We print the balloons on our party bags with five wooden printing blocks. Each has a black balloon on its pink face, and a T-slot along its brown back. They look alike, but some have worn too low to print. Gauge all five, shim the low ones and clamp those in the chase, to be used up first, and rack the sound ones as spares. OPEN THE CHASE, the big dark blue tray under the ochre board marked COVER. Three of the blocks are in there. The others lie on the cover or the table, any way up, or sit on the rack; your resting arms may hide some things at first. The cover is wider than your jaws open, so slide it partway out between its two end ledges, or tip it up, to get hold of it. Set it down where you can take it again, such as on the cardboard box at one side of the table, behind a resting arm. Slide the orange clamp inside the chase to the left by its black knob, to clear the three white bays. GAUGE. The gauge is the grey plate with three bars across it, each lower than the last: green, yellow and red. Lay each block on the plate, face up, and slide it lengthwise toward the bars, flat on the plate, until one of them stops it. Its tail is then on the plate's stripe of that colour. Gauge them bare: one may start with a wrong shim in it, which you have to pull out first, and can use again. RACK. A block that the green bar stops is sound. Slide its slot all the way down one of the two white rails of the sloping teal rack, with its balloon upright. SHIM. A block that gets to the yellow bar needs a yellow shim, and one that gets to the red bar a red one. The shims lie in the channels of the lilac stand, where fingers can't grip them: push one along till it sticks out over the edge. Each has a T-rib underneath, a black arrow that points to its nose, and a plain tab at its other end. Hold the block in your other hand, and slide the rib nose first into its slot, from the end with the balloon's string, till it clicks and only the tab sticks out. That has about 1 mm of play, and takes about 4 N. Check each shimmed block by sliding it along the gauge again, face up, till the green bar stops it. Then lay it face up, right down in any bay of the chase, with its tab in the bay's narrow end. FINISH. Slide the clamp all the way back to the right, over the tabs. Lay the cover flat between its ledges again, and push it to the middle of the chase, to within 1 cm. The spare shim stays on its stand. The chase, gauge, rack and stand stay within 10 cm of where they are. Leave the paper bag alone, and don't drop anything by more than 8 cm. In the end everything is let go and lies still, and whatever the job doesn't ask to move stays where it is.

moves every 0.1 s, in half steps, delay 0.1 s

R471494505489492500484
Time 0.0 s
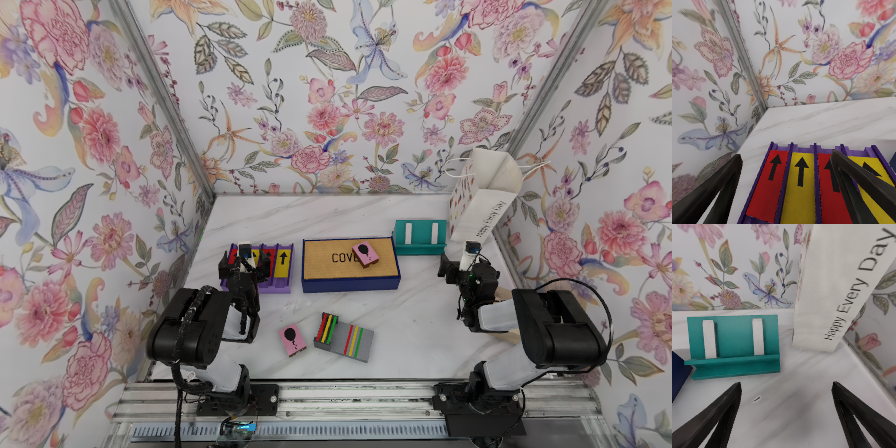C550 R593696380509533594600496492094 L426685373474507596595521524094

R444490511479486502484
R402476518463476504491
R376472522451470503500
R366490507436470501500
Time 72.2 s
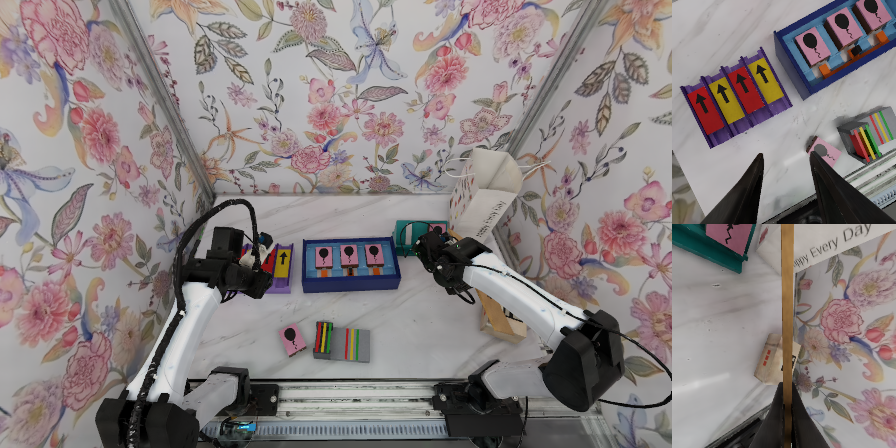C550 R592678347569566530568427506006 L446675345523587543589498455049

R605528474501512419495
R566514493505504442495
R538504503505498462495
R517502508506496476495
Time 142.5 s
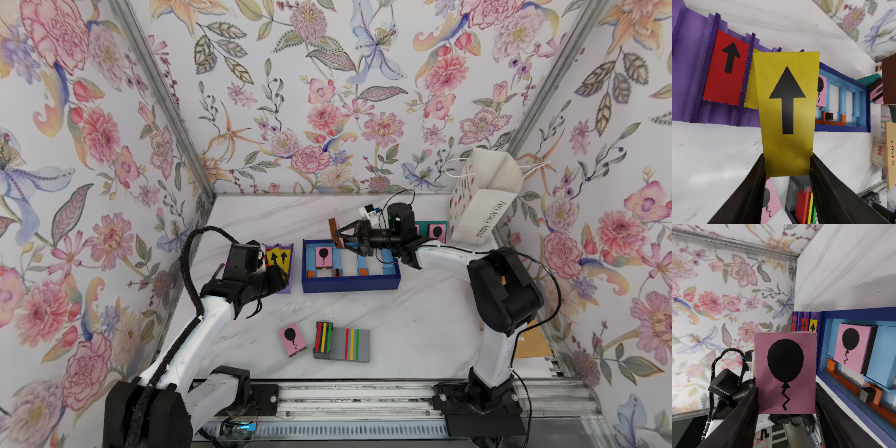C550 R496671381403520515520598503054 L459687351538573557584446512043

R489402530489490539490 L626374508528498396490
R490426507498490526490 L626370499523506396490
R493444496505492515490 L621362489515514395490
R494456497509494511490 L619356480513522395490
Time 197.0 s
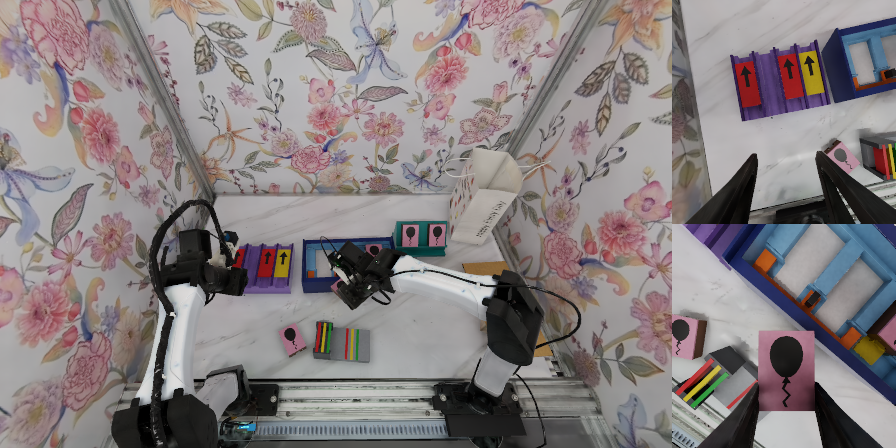C550 R508696342479595521569500573054 L428675345510587548598498482062

R515516380508400527490
R514524388508406527490
R501518411510422528490
R490512431508436527490
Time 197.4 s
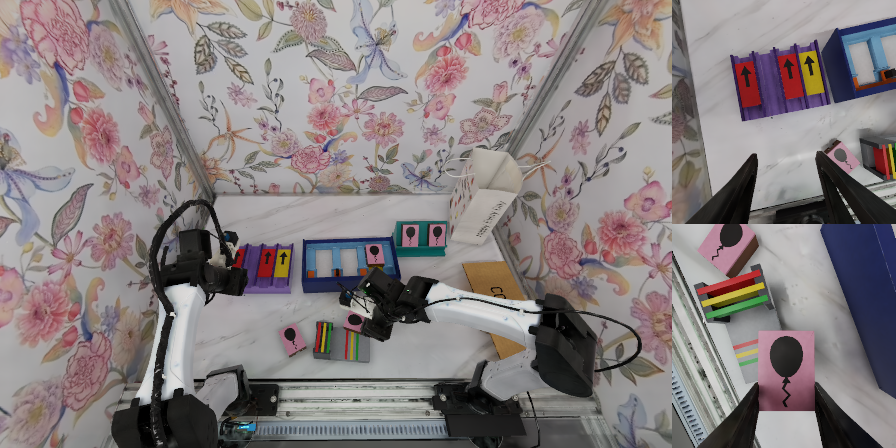C550 R517702322469595507530502595054 L428675345510587548598498482062

R476498461507458525490
R469488480505474524490
R467484491504484520490
R471484493502488518490
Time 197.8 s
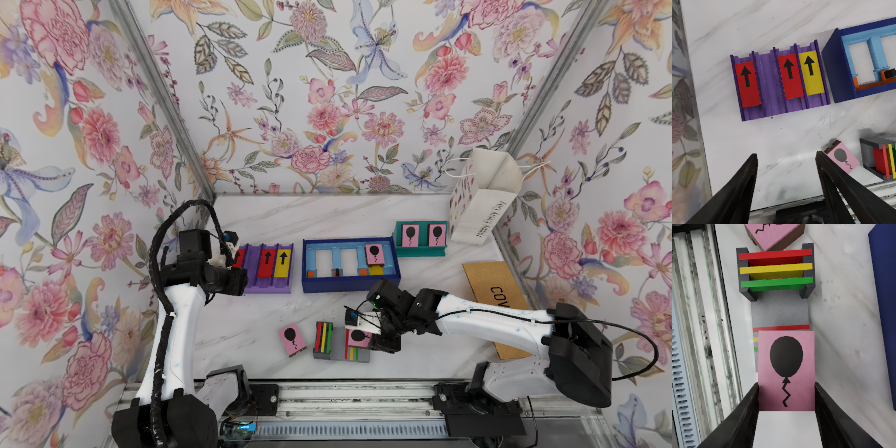C550 R519704316464593503512502599054 L428675345510587548598498482062

R470496494502492515490
R467508494501492514490
R467522494499494513490
R466536496499496510490
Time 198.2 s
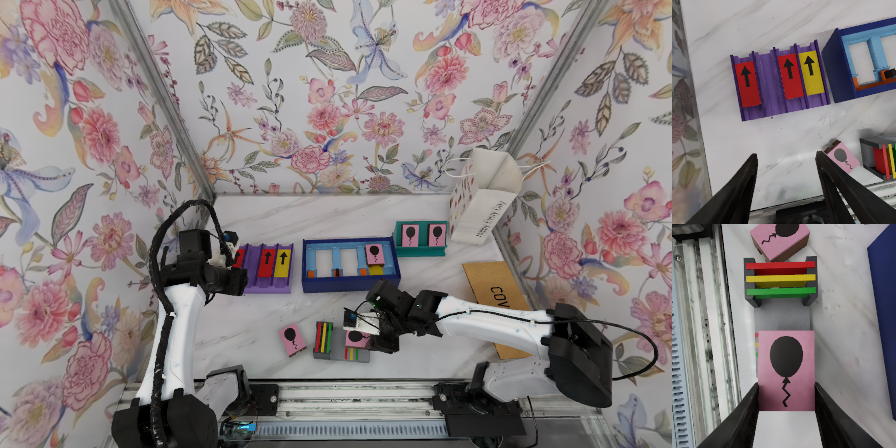C550 R517705316460592503509501600054 L428675345510587548598498482062

R470538497499496507490
R470530497500498508490
R475514501499500510490
R479504499500500508490
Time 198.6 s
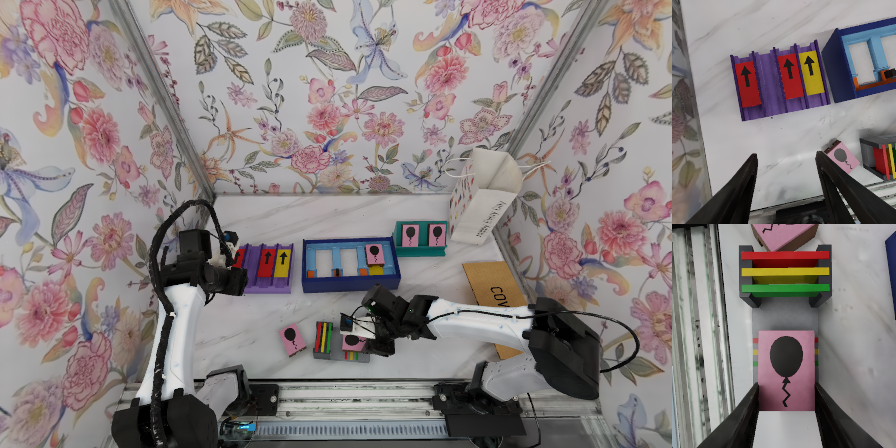C550 R515710315460592502507501600054 L428675345510587548598498482062

R482502499499500507490
R486502498499500507490
R487502499497500506490
R489504498
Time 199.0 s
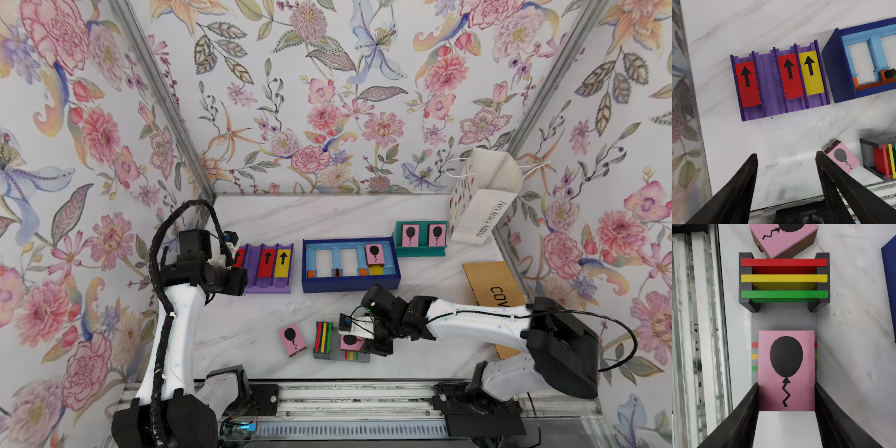C550 R514710316459591503507500600054 L428675345510587548598498482062

R490504496
R493502496
R496500496
hold
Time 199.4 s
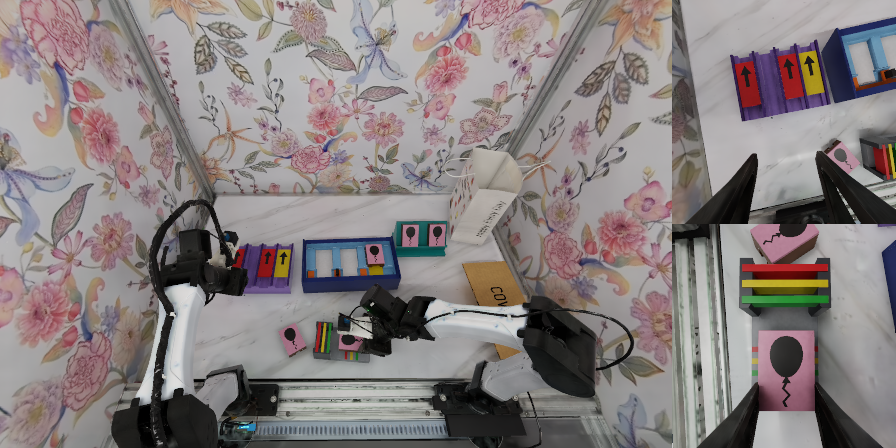C550 R512711316457590502507501600054 L428675345510587548598498482062

hold
hold
hold
R497510500
R493520499500498497490
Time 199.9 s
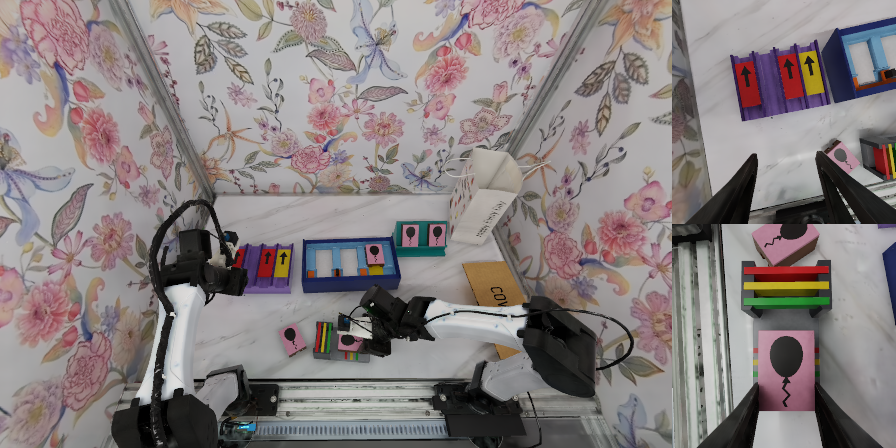C550 R512711315457590502507502600054 L428675345510587548598498482062

R493522499
R494518500
R494506503
R499506501
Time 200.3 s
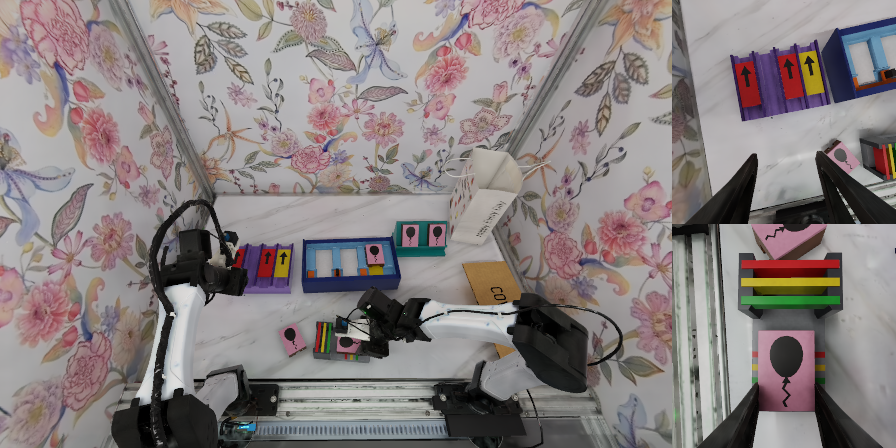C550 R511713315457590501506502600053 L428675345510587548598498482062

R493506502
R486506503
R475504504
R463504504
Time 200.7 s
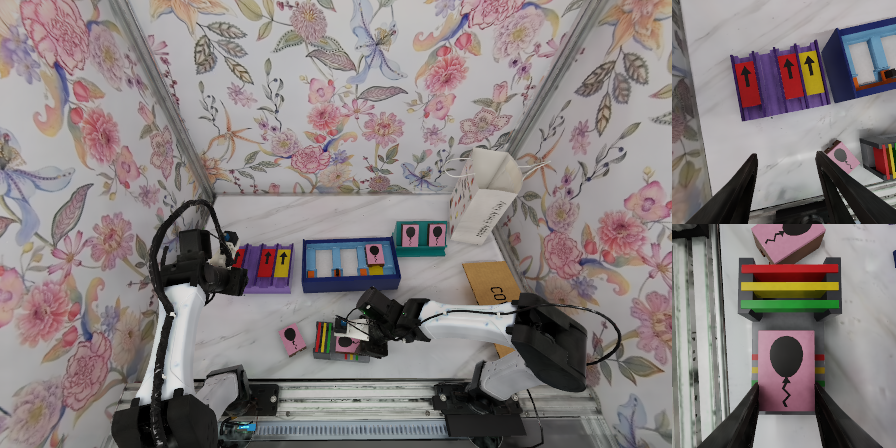C550 R510713315457590501506502600053 L428675345510587548598498482062

R456504506
R456502506
R461502507
R463502504
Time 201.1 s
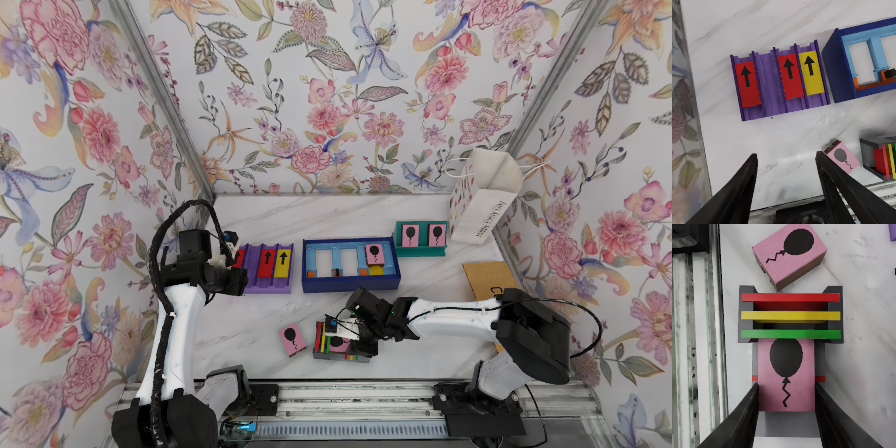C550 R503713315456590501505502600054 L428675345510587548598498482062

R472502504
R476502505
R482502505
R485502505
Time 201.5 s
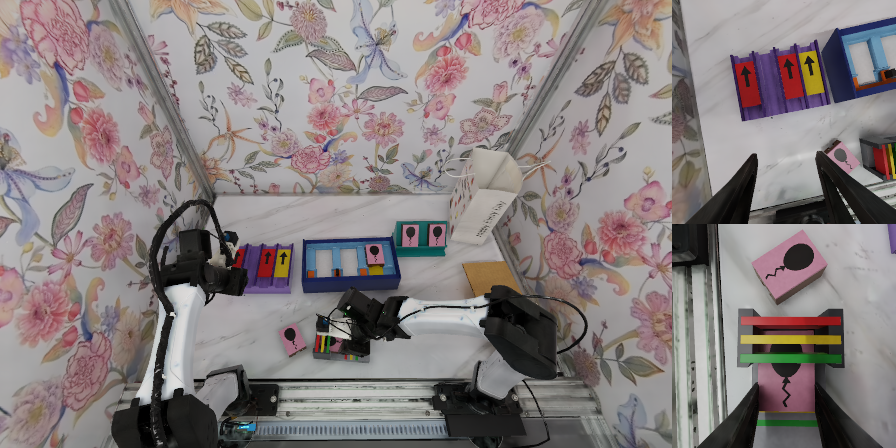C550 R499713316456590501506502600053 L428675345510587548598498482062

R490502505
R490502505
R490502505
R490502505
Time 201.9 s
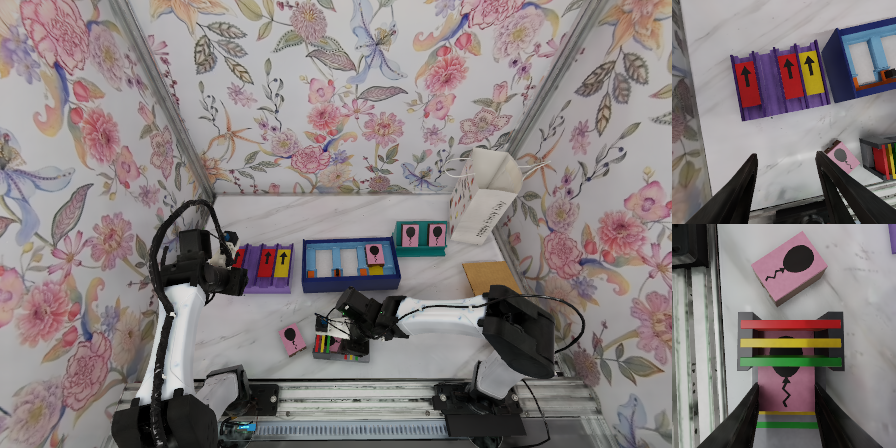C550 R498713316457590500506503600053 L428675345510587548598498482062

R490502505
R490502505
R490502505
R490502505
R504502504 L503506532493498499460
R517502502 L507510563486494498460
R540502501 L513516613477490498460
R559502500 L519514645474484498477
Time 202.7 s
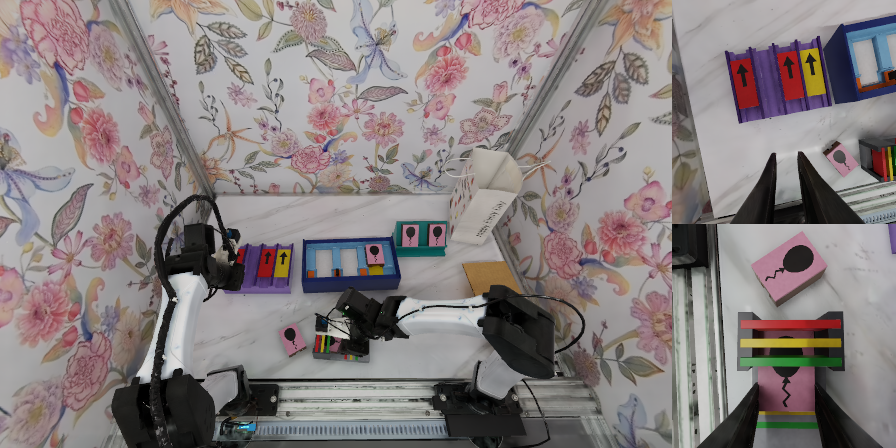C550 R499713316456590501506502600053 L429678350512591541598495483017

R575502495 L519518659476480502489
R576502497501498493490 L519526656475478504500
R564502499501498493490 L523540643469478507500
R552502499501498493490 L525550632466478510500
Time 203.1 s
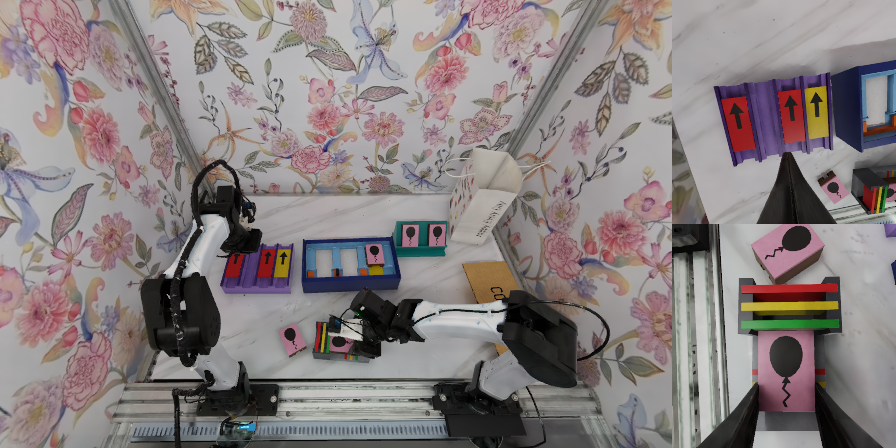C550 R507713315455589502507502600054 L433684378510596528599493489000

R537500498501498493490 L523562600464482510500
R527500497501496493490 L518572563461484510500
R520476499500496494490 L506566517461488507500
R518450501 L500554489463492507500
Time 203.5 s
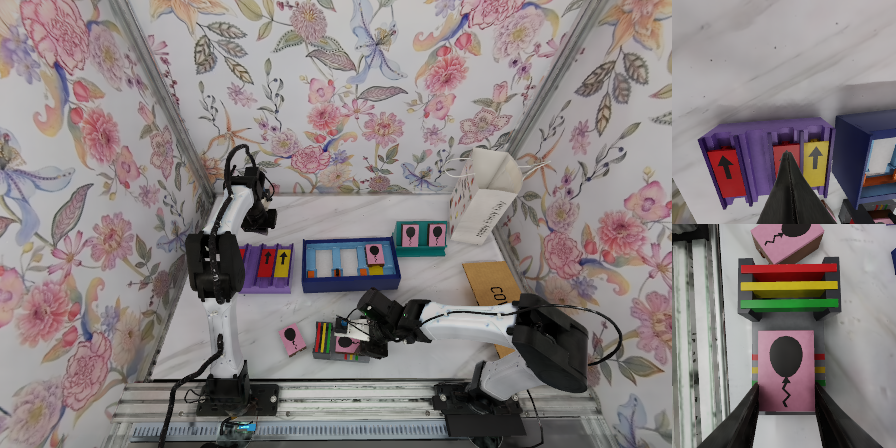C550 R510713315456590501507502600054 L438694399506599515600494497000

R514434502 L496530472473496505500
R505422507 L497512473482498505500
R502442507 L499502480490500505500
R507466504 L498500487493500505500
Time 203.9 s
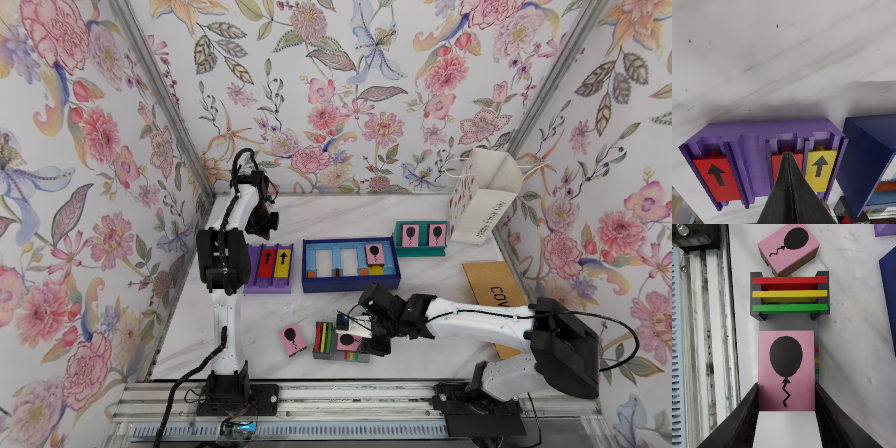C550 R511706314457590501507503600054 L437699398505600504600495500000

R511482502 L498500490493500505500
R507484504 L498500490493500505500
R502480507 L501500493494500503500
R498480509 L500506494
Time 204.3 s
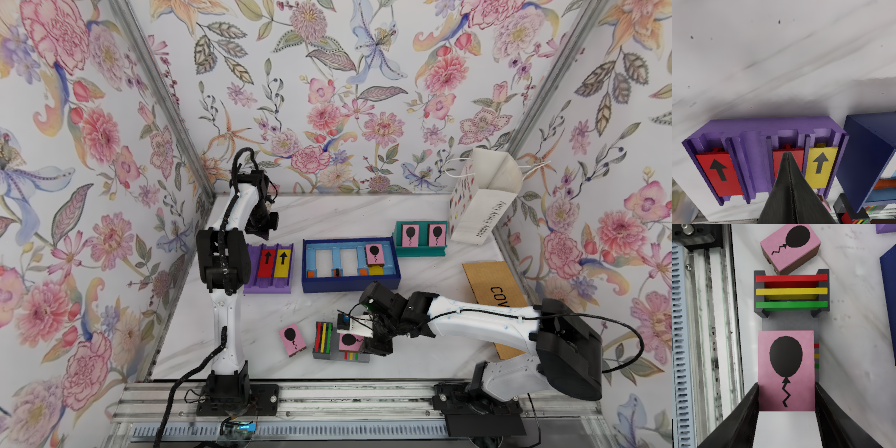C550 R513705314459591499506504600054 L437698397504600503600496500000

R496482507 L501508496
R497490506 L501506499
R499498501
hold
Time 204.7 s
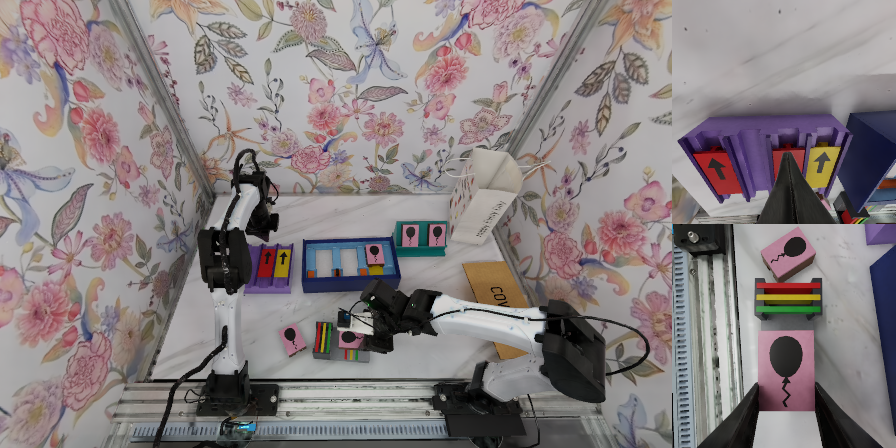C550 R512703315458591501506502600054 L437700396503600501600497500000

L500498503
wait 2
L500510503
L503522503
L506536503
L506550500
L507546501503502500500
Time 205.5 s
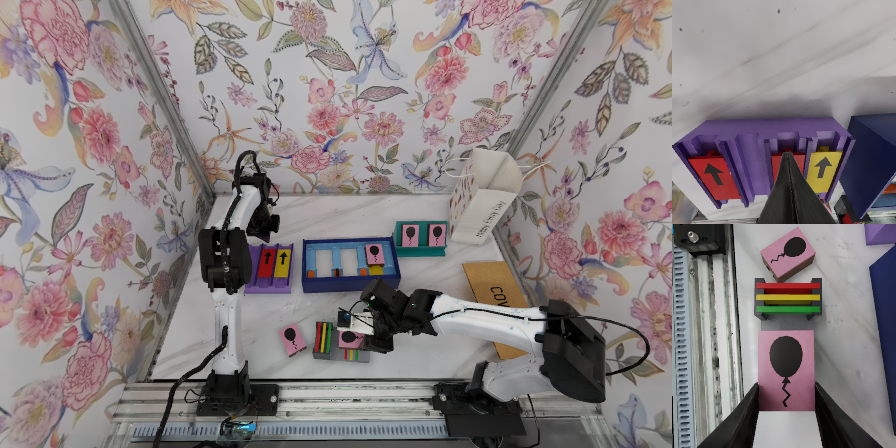C550 R512703315458591501505502600054 L438702396503600501600497500000

L506538505
L505522507
L503506508
L500502500
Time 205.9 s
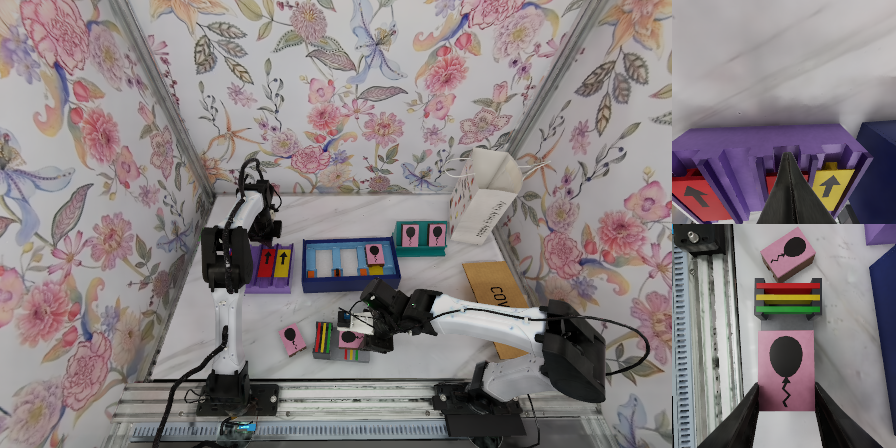C550 R512703315458591501505502600054 L438708396503600501600497499000

L500502489
L499500469
L500490456
L500488441
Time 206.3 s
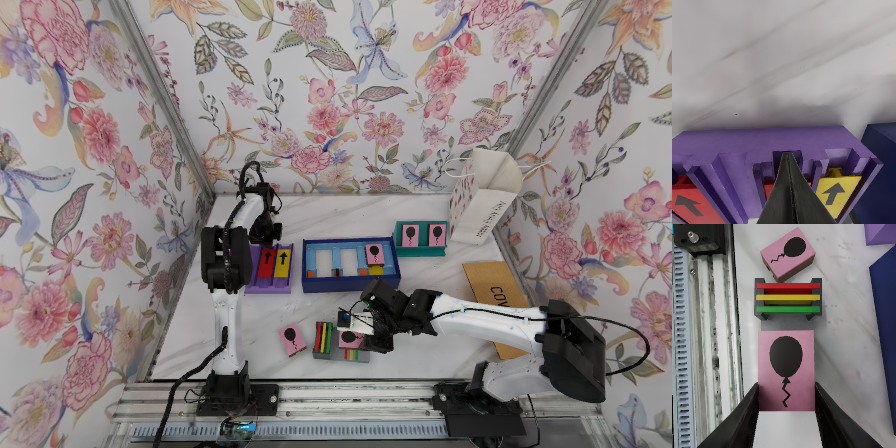C550 R512703315458591501505502600054 L438710394503600501600497499000

L500488438
L502488445
L502488450
L503488462506500500500
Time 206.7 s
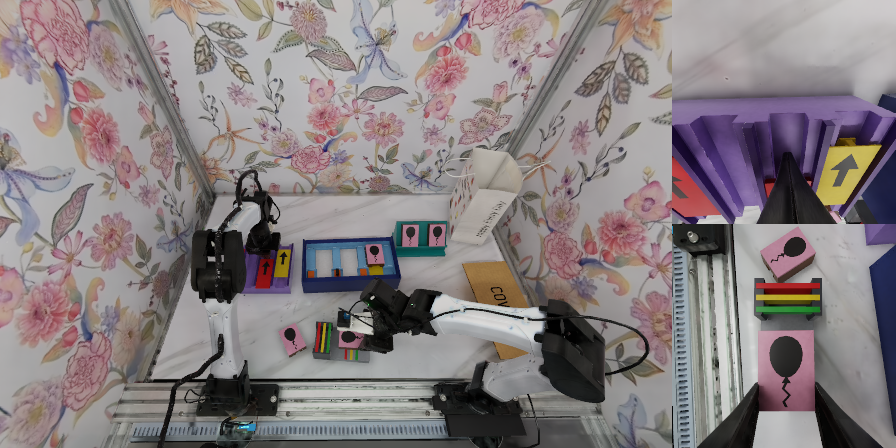C550 R512703315458591501505502600054 L438710384503600499600497499000

L502488469506500500500
L501488482506500500500
L501488490506500500500
L500466497
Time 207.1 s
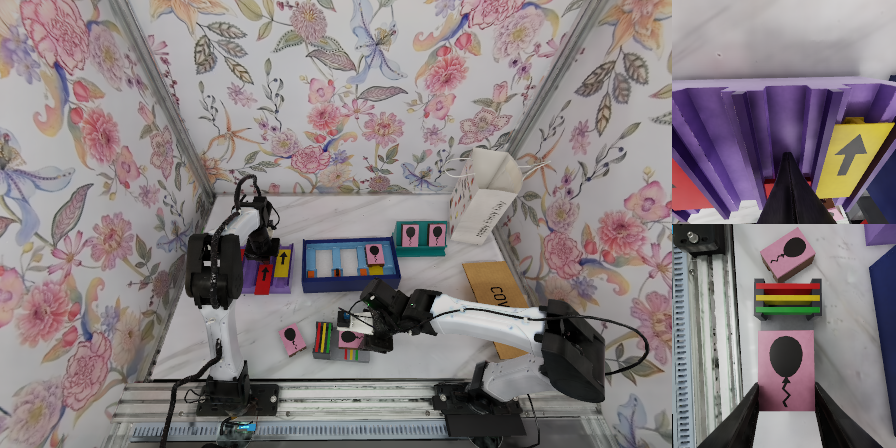C550 R512703315458591501505502600054 L438710380503600500600497499000

L500446500
L500432503
L499424504507500498500
L499438469511500500540
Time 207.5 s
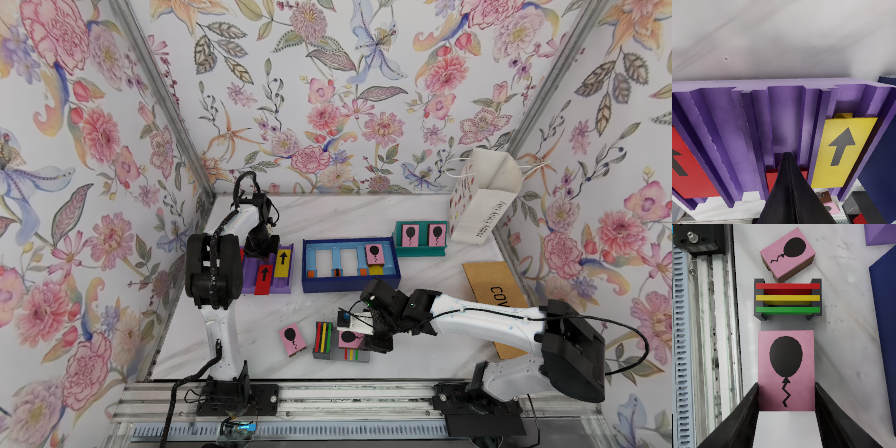C550 R512703315458591501505502600054 L438706381503600500600497499000

L500450432514500499540
L500456388520500499540
L502458374528500499523
L502468385533500500515
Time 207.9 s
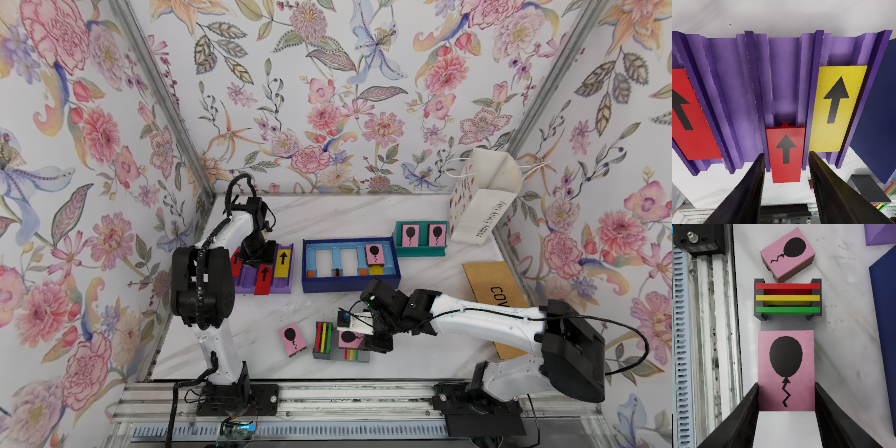C550 R512703315458591501505502600054 L438700368504600504600496499052

L502478404534498499505
L501504452527498500500
L499524483518498501500
L500522508513500501500
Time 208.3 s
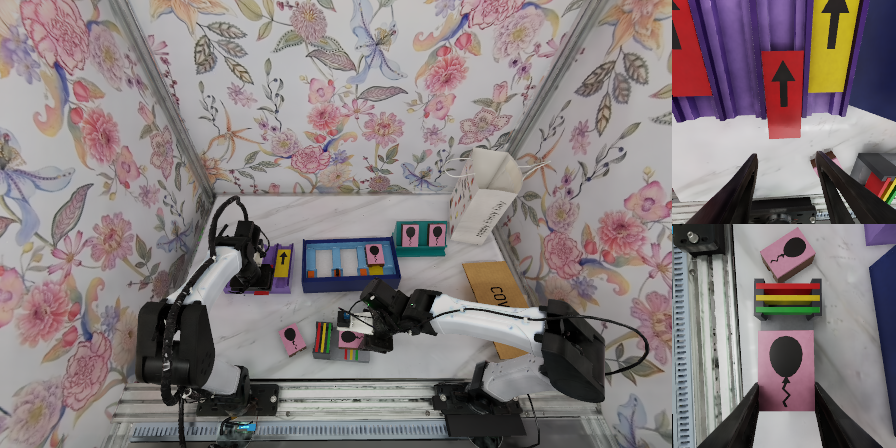C550 R512703315458591501505502600054 L438698350504599515600496499062

L500514511510500501500
L500504511508500500500
L500504506
L500506500
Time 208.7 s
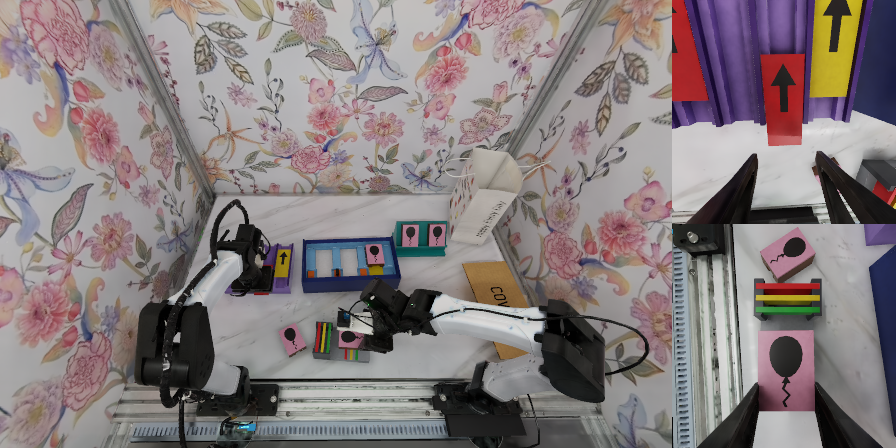C550 R512703315458591501505502600054 L439699351504598518600497499062

L500506500
hold
hold
hold
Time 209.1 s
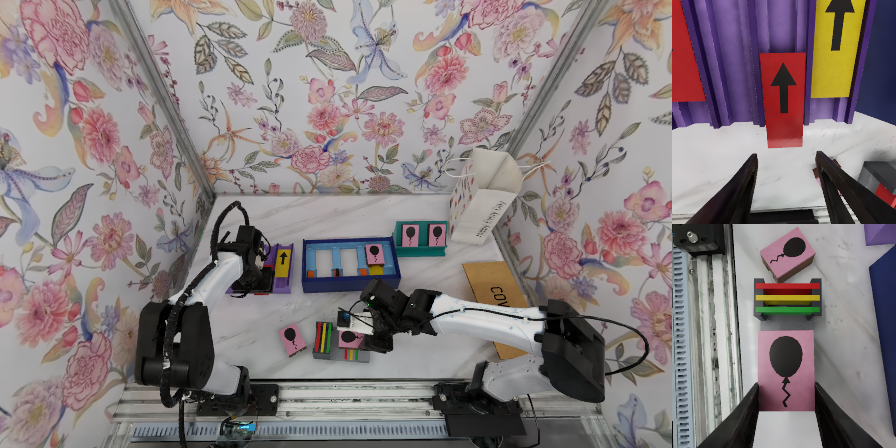C550 R512703315458591501506502600054 L439700351504598518600497499062

L500496500
L499496499
L499496499
hold
